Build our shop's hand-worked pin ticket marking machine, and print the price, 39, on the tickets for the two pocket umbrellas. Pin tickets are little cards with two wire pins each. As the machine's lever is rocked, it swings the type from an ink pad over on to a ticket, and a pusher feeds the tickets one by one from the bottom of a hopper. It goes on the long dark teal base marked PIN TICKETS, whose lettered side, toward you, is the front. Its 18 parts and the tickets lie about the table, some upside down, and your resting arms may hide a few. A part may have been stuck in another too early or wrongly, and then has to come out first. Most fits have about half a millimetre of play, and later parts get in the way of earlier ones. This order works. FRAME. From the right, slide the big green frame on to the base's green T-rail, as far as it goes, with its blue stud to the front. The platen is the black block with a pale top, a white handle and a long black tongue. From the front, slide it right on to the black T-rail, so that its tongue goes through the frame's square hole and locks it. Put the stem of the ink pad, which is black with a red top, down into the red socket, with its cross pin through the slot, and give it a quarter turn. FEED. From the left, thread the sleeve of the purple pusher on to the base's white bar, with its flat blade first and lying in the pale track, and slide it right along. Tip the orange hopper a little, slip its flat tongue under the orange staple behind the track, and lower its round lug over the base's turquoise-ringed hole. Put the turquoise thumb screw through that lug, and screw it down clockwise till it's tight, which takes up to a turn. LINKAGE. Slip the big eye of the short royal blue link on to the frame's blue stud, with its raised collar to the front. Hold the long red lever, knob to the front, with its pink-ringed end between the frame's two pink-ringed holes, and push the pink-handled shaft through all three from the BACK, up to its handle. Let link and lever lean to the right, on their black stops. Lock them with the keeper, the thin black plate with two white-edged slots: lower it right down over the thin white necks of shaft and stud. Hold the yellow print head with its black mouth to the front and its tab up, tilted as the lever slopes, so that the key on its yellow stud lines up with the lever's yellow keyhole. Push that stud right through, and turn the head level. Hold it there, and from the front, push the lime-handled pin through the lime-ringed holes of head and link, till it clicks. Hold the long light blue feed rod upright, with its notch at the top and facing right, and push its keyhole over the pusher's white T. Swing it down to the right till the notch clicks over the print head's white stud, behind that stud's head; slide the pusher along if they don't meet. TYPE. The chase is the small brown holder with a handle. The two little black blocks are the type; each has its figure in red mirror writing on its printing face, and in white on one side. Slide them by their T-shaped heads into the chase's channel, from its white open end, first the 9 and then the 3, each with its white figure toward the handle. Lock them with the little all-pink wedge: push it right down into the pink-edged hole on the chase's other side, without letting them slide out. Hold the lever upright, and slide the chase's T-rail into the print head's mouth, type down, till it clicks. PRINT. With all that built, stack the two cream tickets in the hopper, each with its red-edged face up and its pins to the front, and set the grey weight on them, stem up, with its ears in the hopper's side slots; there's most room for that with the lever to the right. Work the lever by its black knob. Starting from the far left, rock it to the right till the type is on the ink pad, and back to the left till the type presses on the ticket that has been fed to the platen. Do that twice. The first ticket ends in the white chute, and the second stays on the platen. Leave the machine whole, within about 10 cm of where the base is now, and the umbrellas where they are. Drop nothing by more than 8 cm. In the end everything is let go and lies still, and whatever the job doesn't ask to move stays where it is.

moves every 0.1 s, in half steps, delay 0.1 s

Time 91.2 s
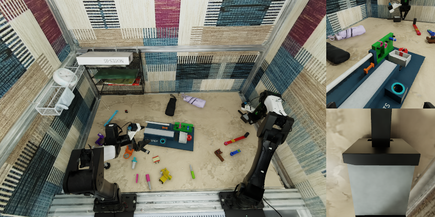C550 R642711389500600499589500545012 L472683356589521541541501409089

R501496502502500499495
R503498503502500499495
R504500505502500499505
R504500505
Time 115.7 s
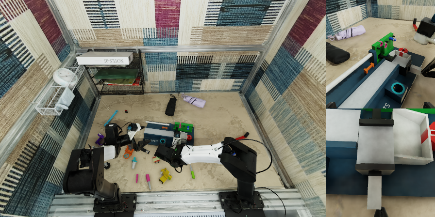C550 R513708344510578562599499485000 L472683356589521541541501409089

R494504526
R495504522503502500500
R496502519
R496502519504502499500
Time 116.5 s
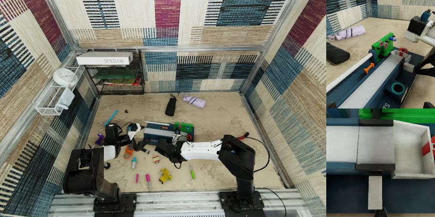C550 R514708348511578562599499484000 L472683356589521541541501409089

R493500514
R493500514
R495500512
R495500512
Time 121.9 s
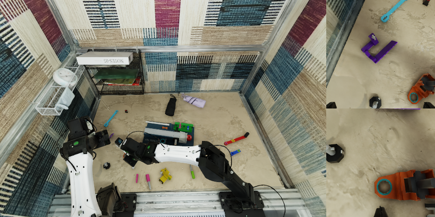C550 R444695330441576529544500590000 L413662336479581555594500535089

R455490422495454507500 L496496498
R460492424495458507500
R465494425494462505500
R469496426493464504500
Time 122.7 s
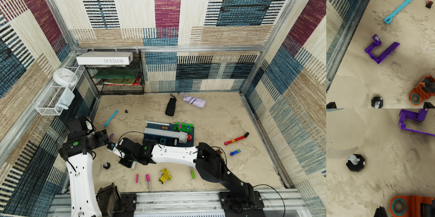C550 R437693327434572522528496596000 L413661336478581554593501537089

R477498433490472503500
R480500433490474503500
R484500435488476502500
R487500435488476502500
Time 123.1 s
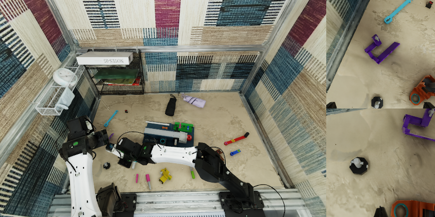C550 R436692326432571521525496597000 L413661336478581554593501537089

R488502437487478500500
R488502437489478499500
R488502437487478500500
R491504442489480499500
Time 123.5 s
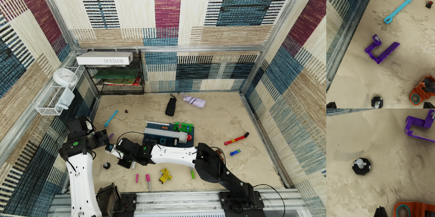C550 R435692323431570518522497597000 L413661336478581554593501537089

R496506459490484498500
R502506477493490498500
R502504493496496498500
hold
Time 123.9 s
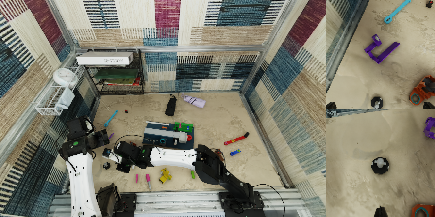C550 R434692318430571511516500599000 L413662336478581554593501537089

R503502503
R501500504
R502500506
R501500504
R501500504
R501500504
R501500504
R501500504
R501500504
R515498508505512496500
R527496514509522492500
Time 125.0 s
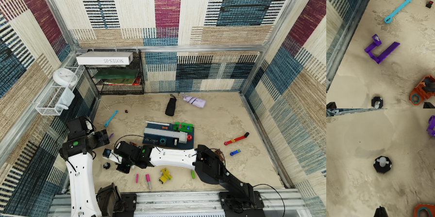C550 R434693318431571510515501599000 L413662336478581554593501537089

R556488513514532488500
R578476505518540487500
R591450496523540491500 L500508500498496494491
R590422498527540498500 L499516498494492490491
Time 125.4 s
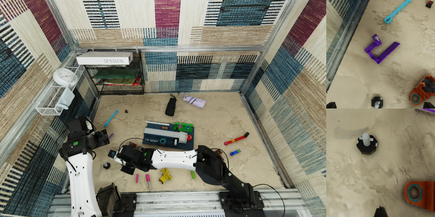C550 R445699319443578526530491595000 L413662336478581554593501537086

R574420503524536503500 L499518498492490488495
R579430509523536502500 L497526497490486485493
R587446510521536500500 L496534493487482482493
R593456505519534497500 L495536491486480480500
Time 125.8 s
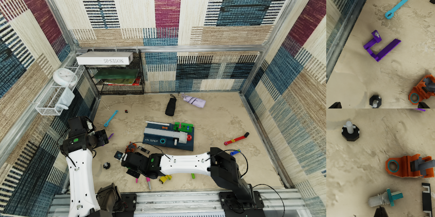C550 R456691319449575542543479588000 L412665337480585549591498541075

R595450506518534500500 L498542488483478477493
R593440511515536503500 L500546487482478476493
R598438514514536504500 L500546484481478474500
R599434521511538507500 L500548482481476474493
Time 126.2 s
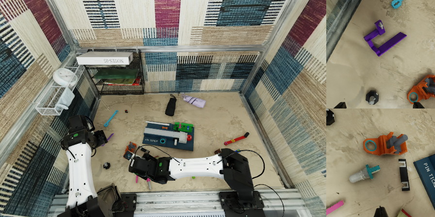C550 R469687320458573554555473579000 L411672337483590540586494550068

R599434527508538509500 L503548479480476473493
R595436529503538510500 L506548479481476474500
R595436535500540513500 L506550476480474473492
R595436541498542513500 L508550475477474473492
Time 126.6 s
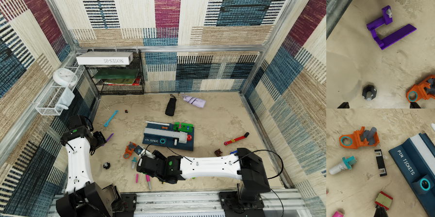C550 R480679322464570561567474569000 L410678336489595531580490560058

R592440540496540514500 L508550472477474473500
R593442536495540512500 L511550470475474474500
R595442529496540514500 L513548468475474474500
R593446526495538512500 L514546467477474475500
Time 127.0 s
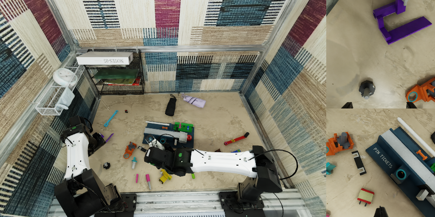C550 R491671329471570565581481556000 L409684334496598521571488569054

R594444525496538514500 L516548463475472474500
R599444524496538514500 L516548460472472474500
R593446521497536515500 L519546458472474474500
R592446516499534514500 L522548455470472473500
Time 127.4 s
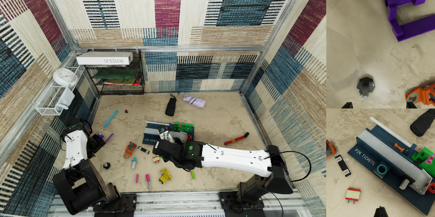C550 R502664333477571567590489542000 L409690332503599512562489578054

R586452511500532513500 L522544455472474474500
R579460509501530510500 L524540457472474474500
R563470507501522507500 L523532459476480478500
R556472505502520506500 L523528459478482480500
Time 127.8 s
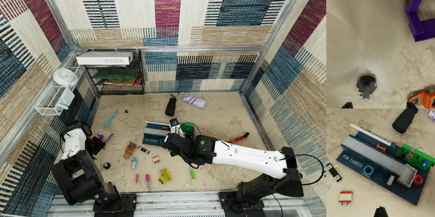C550 R510659335481571568595496531000 L409695331509599504553491585054

R551472504502518506500 L523526459479482481500
R551472504502516506500 L524526457476482481500
R548470504504514507500 L525526458476484481500
R541472502505512506500 L526520460479488481500
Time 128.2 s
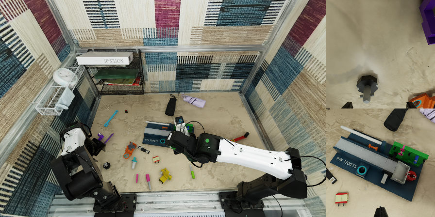C550 R515657336484571568597498525000 L409698329513599500547494588054

R537474500504512505500 L526520460479486481500
R538478502504512505500 L525520458479486481500
R537480503505510503500 L526520457477486482500
R533478501505508503500 L526520457477488482500
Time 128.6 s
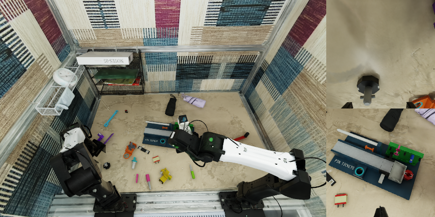C550 R517656336484571569597500522000 L409700328516599497543495590054

R528480500505508503500 L528516458479488484500
R526484499504506502500 L525514461481490484500
R524486501504506499500 L525510461483492486500
R524486501504506499500 L524508464484492484500
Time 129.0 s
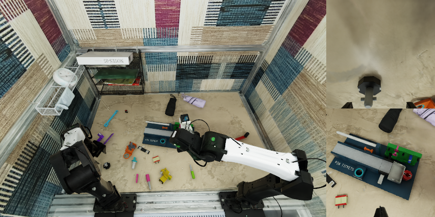C550 R518655336484571569598501521000 L409701328517598496541497591054

R521488500506506500500 L524508464486494486500
R514492501 L524506464484494487500
R508498501 L521504469485496489500
R503506500 L514502480491498492500
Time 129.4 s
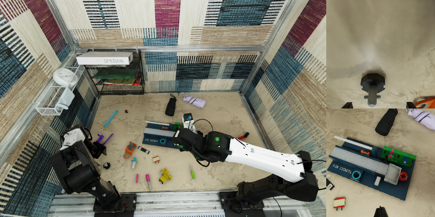C550 R520652336485568571598502519000 L411702324521597491539500592054

R499508498 L509500489496498495500
R499508498 L503500495
R497504500
R497504500
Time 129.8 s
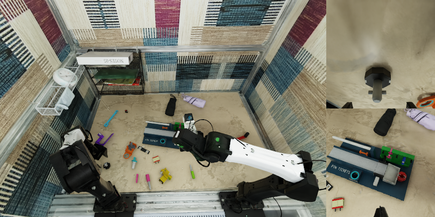C550 R521653336486569571598501518000 L413702323524596489538501592054

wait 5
L500512500502502506500
L502524496506504510500
L503536495506504510500
L501534502508506512500
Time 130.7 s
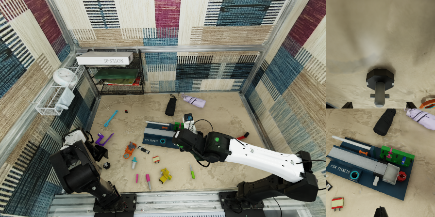C550 R521653336486569571598501518000 L414706320524596489538501592054

L493524511508504512500
L493522514506504510500
L492520512505504509500
L494520508504504507500
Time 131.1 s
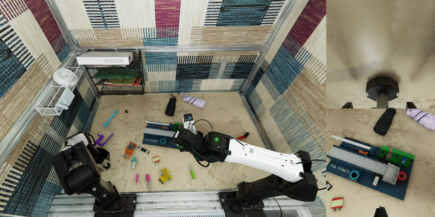C550 R521654336486569571598501518000 L415709320523597491538500592054

L497522505501504507500
L498522504500504506500
L501524502
L498522501
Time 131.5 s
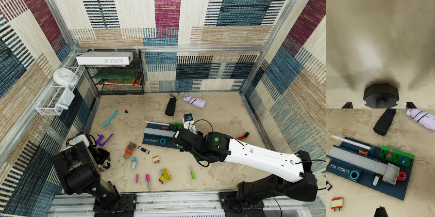C550 R521654336486569571598501518000 L415711320522597491539499592054

L498516501
L495512504
L495508504
L497508503
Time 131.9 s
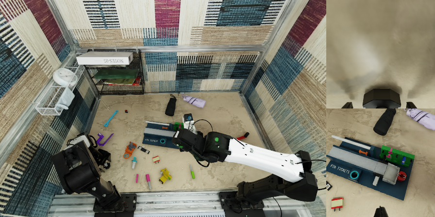C550 R521654336486569571598501518000 L415712320522597492539499592054

L497508503498504504495
L498508501497502503495
L497506500498502501490
L497502500498500501490
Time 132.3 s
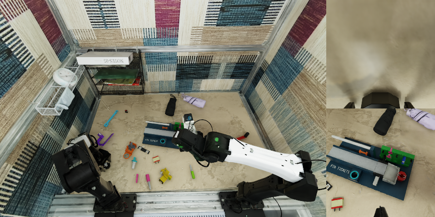C550 R521654336486569571598501518000 L415713320521597490540501592047

L498500501500500500491
L500498500500500500495
hold
hold
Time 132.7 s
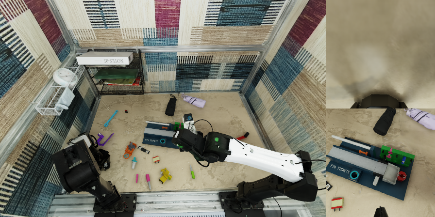C550 R521654336486569571598501518000 L415713320520597490540501592037

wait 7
L500498500500500500495
L500498500500500500495
L500498500500500500490
L500500500500500500495
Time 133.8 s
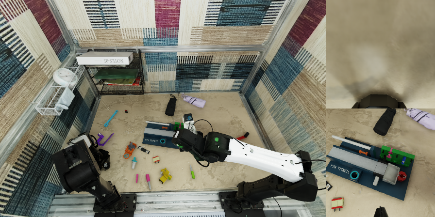C550 R521653336486569571598501518000 L415713320520597490540501592036

L500500500500500500495
L500498500500500500495
L500500500500500500505
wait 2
R503482495500496506514 L502480496
R508466491501494510513 L502460493497500500500
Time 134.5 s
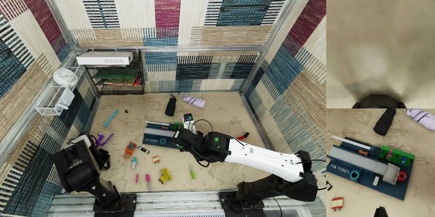C550 R520653336486569571598501518004 L415713320520597490540501592035

R524464498495492510520 L501444507500504500500
R541462508490490506510 L495436522504508505500
R554490520481490496516 L495432538508514506500
R555524524471486485511 L499428545508516506500
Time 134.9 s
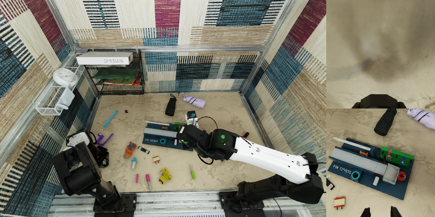C550 R525650339483571569598505518027 L415705323519598491542500591035

R539538512472484482506 L500442537507514505500
R528546502472482482511 L501440538509514508500
R523552499470482483511 L503440537509516508500
R524556503467482483506 L504428549513518510500
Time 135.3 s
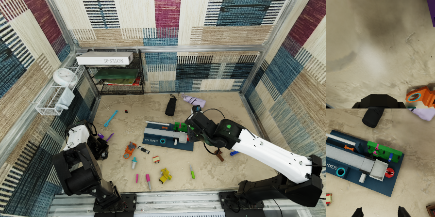C550 R531655343487580559598501520043 L415696330515599493549498587035

R521544500474486485500 L500442540512514508500
R520544496474486488511 L502446543516514510500
R520542493471486490511 L508448546516516510500
R529546497468486490506 L510436562523520512500
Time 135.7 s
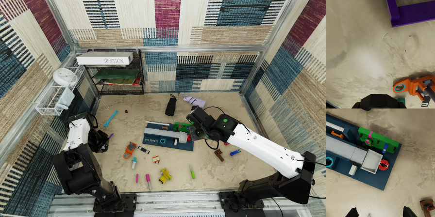C550 R535662346490587548597498523054 L416687337511599499555495583035

R526542496472488492500 L506442560523518512500
R525540492469486495500 L510456565523518512500
R528542490466486497500 L518470571526522512500
R531548490462488498500 L523474580529524512500
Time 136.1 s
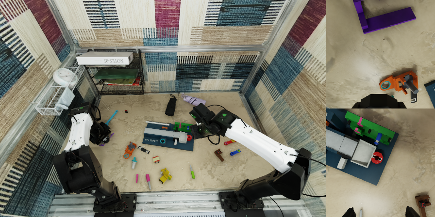C550 R541669348493593536597498524054 L420680346507599508564490576036

R535546489462488501500 L528484592532524513500
R531542484461488507500 L528492602534526513500
R529538481462486508500 L532500609534526513500
R516528479470488507500 L521500590529520510500
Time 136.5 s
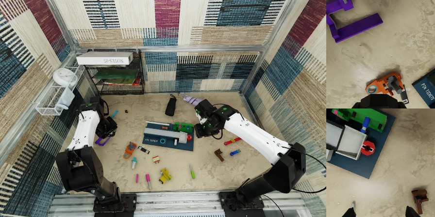C550 R548675350492598520597503523054 L427679356505598517573485566036

R515526477469488510500 L525498591531518508500
R518524477469490513500 L535496594533520508500
R523526478465492517500 L545496603536524509500
R519520479472492513500 L536496590532520507500
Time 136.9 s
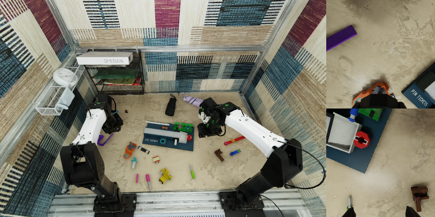C550 R552680350488599507597510523054 L433681365505597525580481557036

R513518476473492518500 L540494587534518506500
R512514477473492520500 L545490588536520506500
R516518476468494524500 L558492593538522505500
R515516477471494519500 L547496578532518504500
